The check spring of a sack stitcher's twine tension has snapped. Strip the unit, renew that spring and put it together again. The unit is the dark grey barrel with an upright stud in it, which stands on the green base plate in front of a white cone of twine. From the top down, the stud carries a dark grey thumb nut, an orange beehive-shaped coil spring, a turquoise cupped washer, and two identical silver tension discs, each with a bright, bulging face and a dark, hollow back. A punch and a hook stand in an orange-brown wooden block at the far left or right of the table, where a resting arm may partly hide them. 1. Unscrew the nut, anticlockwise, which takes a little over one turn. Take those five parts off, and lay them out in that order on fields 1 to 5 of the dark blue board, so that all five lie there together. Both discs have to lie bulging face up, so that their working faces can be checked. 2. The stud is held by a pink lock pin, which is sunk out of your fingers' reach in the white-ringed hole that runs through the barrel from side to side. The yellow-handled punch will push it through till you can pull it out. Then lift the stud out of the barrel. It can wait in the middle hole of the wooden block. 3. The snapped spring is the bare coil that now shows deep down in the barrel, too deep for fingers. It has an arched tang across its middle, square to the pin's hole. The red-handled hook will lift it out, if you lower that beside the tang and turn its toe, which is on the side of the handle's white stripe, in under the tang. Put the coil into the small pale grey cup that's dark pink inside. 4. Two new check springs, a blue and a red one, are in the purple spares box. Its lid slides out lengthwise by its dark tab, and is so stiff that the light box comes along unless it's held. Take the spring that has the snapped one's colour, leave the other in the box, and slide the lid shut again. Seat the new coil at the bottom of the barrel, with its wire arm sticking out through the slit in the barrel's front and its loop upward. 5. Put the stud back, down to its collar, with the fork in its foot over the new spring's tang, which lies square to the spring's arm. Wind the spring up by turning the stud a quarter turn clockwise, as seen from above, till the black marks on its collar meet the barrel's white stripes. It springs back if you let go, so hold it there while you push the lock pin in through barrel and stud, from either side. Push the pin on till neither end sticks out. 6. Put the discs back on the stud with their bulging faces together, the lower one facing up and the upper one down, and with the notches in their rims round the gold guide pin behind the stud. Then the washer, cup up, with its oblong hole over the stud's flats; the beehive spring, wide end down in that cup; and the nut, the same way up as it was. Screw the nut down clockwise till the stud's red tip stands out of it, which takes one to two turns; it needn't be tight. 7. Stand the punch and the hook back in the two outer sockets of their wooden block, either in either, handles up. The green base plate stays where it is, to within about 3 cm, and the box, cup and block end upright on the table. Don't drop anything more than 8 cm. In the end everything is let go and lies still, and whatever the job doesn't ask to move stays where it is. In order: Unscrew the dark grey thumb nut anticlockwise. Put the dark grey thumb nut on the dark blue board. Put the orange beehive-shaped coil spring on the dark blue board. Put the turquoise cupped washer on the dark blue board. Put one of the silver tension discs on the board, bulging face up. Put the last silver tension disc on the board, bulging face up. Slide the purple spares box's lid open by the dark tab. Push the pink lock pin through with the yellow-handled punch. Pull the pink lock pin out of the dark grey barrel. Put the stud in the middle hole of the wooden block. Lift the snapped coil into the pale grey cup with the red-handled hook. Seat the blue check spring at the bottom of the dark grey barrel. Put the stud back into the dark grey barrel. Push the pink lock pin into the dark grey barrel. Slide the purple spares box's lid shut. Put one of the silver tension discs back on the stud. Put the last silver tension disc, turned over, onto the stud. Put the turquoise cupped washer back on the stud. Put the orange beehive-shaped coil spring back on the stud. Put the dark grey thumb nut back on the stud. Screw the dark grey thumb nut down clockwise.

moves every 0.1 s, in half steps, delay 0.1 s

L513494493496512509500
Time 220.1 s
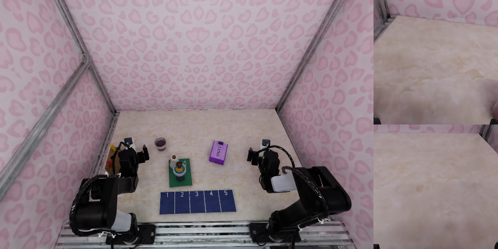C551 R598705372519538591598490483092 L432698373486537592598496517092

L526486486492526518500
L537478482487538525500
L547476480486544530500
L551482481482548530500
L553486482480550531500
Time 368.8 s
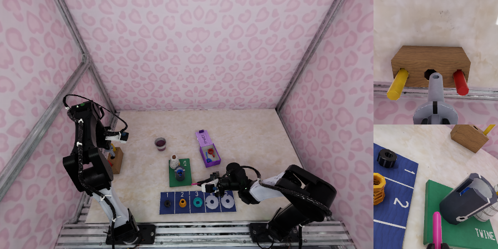C551 R512705325408536514494449586006 L406680359498600500508500400012

L480516511
L479516509
L483516506
L489518504
L491520504
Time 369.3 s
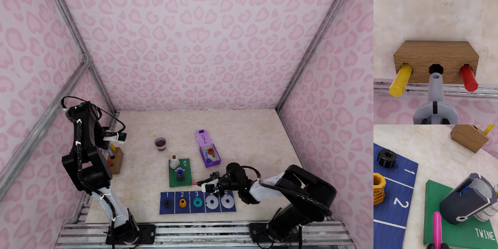C551 R512705325408536514494449586006 L402682361497600501506501400012

L494522501
L496524499
L496520499
L496512499
L496506501
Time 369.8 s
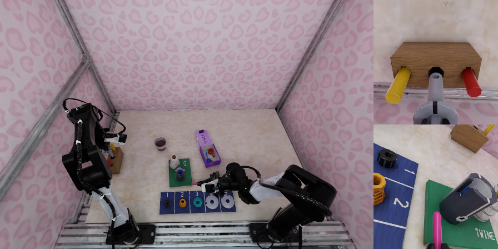C551 R512705325408536514494449586006 L402684361498600501506501400012

L496506499
L495506497
L497506497
L497506497
L500504498
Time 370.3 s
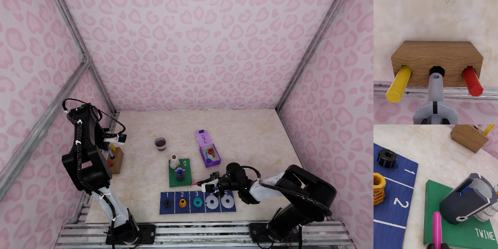C551 R512705325408536514494449586006 L402685361498600501506501400012

hold
hold
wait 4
L502506502
L503512503
L503514505500502498490
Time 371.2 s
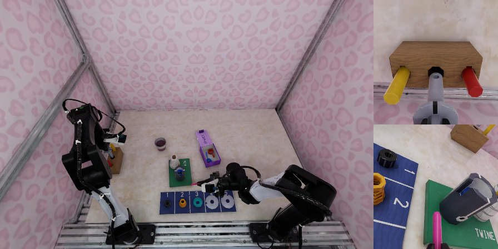C551 R512705325408536514494449586006 L402685361498600500505500400012

L503514505
L503514503
L505508503
L503502505
L505496503
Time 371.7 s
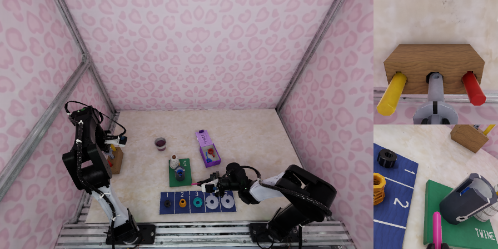C551 R512705325408536514493449586006 L402688361498600499505499400012

L505496503
L505496503
L505496503
L505496503
L505496503
L505496503
L502496502
L502496502
L502496500
L502496500
L500496500
L500494500
L500494500
L497504503
L491514504502498502490
L491528506
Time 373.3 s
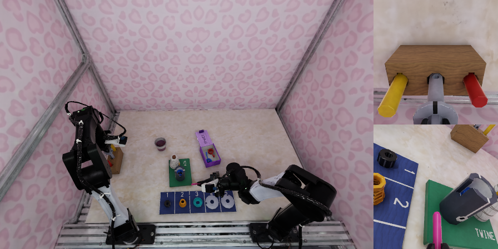C551 R512705325408536514493449586006 L402689361499600500505500400012

L493540506
L493542508
L493538508
L493530506
L493526506
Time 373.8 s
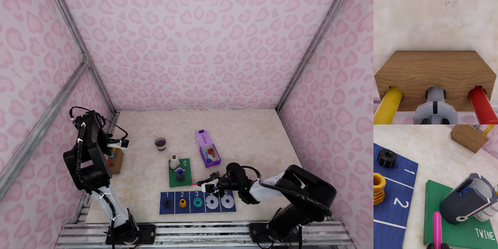C551 R512705325408536514493449586006 L402697361499600499505499400012

L495522505
L495520505
L495518503
L497518503
L496518501500500500490
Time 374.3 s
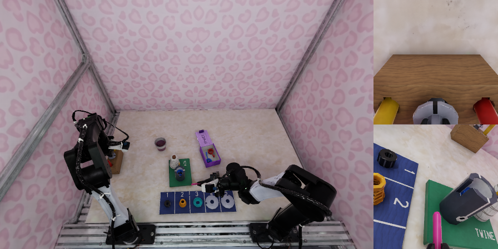C551 R512705325408536514493449586006 L402700361499600500505500400012

L496516501
L496510501
L496508499
L496506499
L496506499
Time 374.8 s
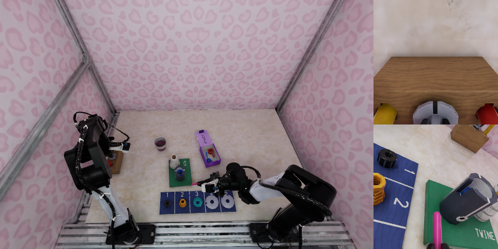C551 R512705325408536514493449586006 L402702361499600500504500400012

L498506498
L498506498
L498504498
L498504498
hold
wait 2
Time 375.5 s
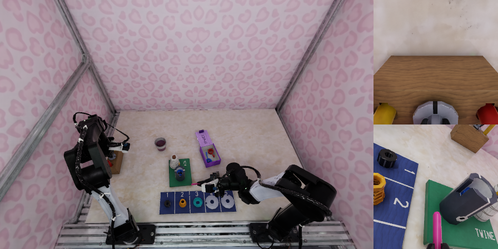C551 R512705325408536514493449586006 L401702361498600500505501400012

hold
L500502500498500498521
L500502500498500498521
L500502500498500500517
hold
hold
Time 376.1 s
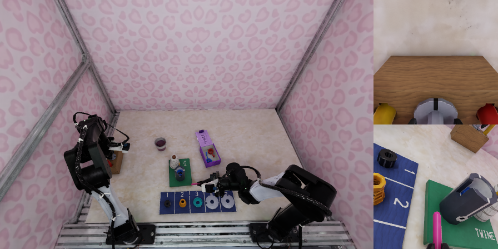C551 R512705325408536514493449586006 L401702361499600500505500400032

hold
L501472496498500498500
L504440491496500499500
L503412493
L504402491
L509416465498500498500
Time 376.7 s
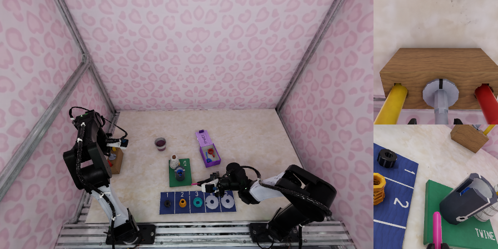C551 R512705325408536514493449586006 L401694363498600501505501400032

L512430440
L512466432495500495500
L510482441
L511498455
L510504471
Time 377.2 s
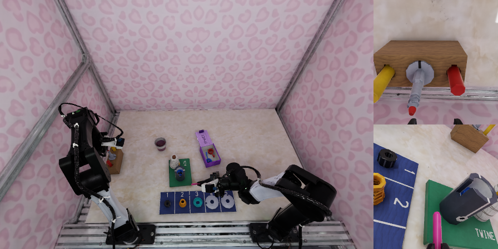C551 R512705325408536514493449586006 L402686354500600498506498400032

L505502485
L502498489509500502500
L499496488509500504500
L499496488509500504500
L500494492509500504500
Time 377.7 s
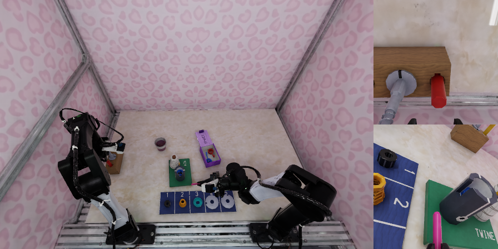C551 R512705325408536514493449586006 L402689350501600496506496400032

L499492496509500504500
L498490500509500502500
L498488500507500503500
L500486500507500503500
L500486500507502503500
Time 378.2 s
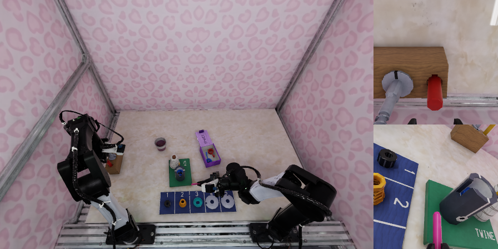C551 R512705325408536514493449586006 L402690350501600497506497400032

L500488500507502503500
L502492500
hold
hold
hold
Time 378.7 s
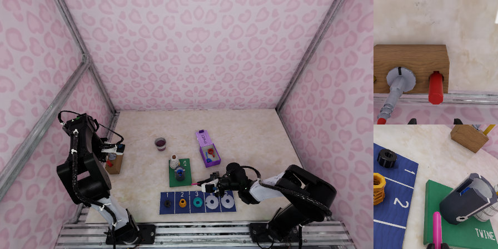C551 R512705325408536514493449586006 L402688350500600500505500400032

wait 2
L498522502
L497538507500500502500
L498540509
L496536511
L494530511
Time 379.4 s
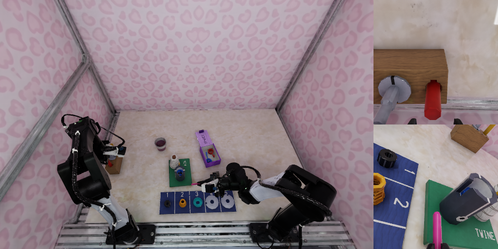C551 R512705325408536514493449586006 L403693349500600500505500400032

L496530509
L497526507
L497522507
L499522504
L499520504498500500500
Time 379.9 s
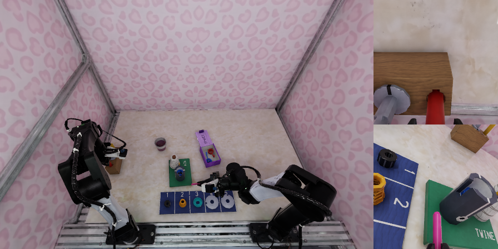C551 R512705325408536514493449586006 L402698350499600501505501400032

L500522502
L500518502
L502518500
L500512500
L500510502
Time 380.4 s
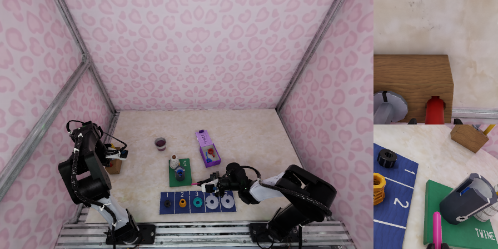C551 R512705325408536514493449586006 L403700349499600501505501400032

L500508502
L500508500
L500508500
L500508500
L500506500
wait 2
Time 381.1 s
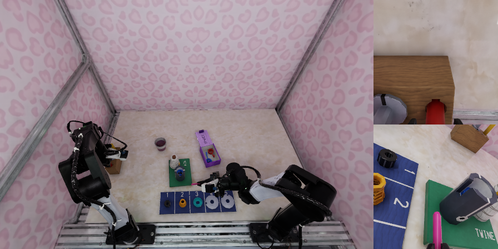C551 R512705325408536514493449586006 L402701349500600500505500400032

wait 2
L498498500500500500491
L498498500500500500491
L498498500500500500482
L500498500500500500484
L500498500500500500487
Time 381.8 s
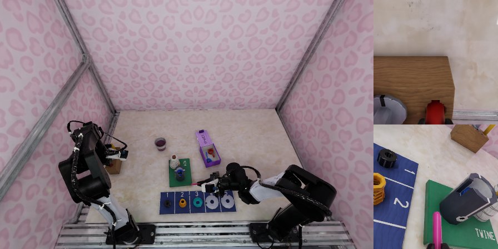C551 R512705325408536514493449586006 L402701349500600500505500400015

L500498500500500500488
L500498500500500500493
L500498500500500500493
L502486498498500500493
L503472493498500498490
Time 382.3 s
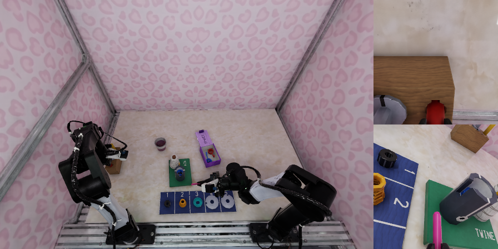C551 R512705325408536514493449586006 L402701349500600500505500400015

L502452491
L504440489
L505430493
L505424495500500500490
L511420494
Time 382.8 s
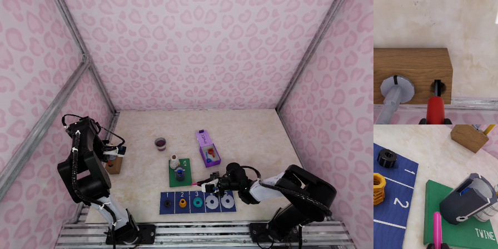C551 R512705325408536514493449586006 L402690350500600500505500400015

L515422495
L541428491502484500490
L569436487502468498490
L594456480501456496490
L597460477503448497490
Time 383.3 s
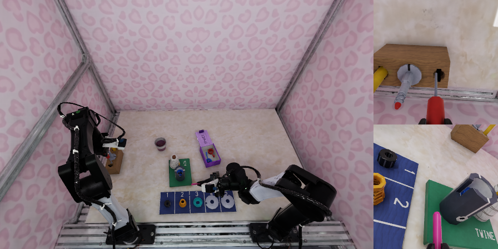C551 R512705325408536514493449586006 L410679351499600500513500401015

L569470479506454499490
L569482477503452497490
L573488480503448495490
L560492483503456497490
L568486483505454497490
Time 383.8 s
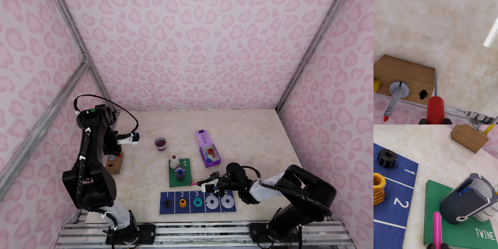C551 R512705325408536514493449586006 L425675349499600501537502407015

L572484482505450497490
L556488484505458497490
L564486484505454495490
L570486483505448495490
L556488486505456495490
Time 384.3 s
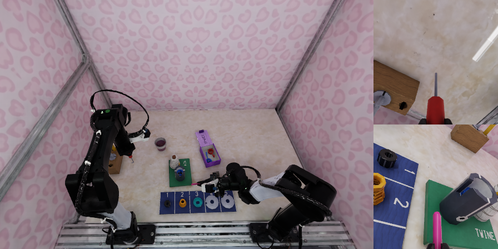C551 R512705325408536514493449586006 L436674348499600503556503417015

L566488484507454494490
L570486483507448492490
L556488486505456495490
L565486488507456492490
L567484490507450492490
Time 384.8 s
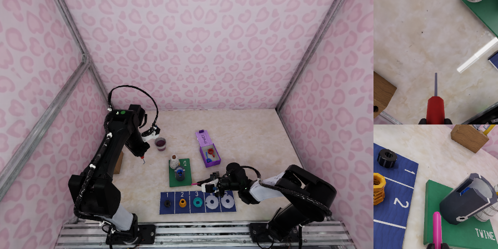C551 R512705325408536514493449586006 L450672346500600504573503432015

L554484492507456492490
L564480492507454492490
L569478495508448490490
L557480498509456492490
L565484496506454490490
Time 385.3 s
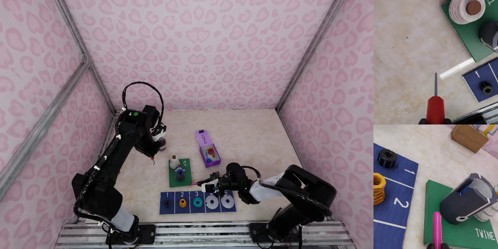C551 R512705325408536514493449586006 L465670344501600506588502453015

L569486499504450489490
L558488502502458491490
L566488500502456491490
L571486497502450489490
L559488497502456491490
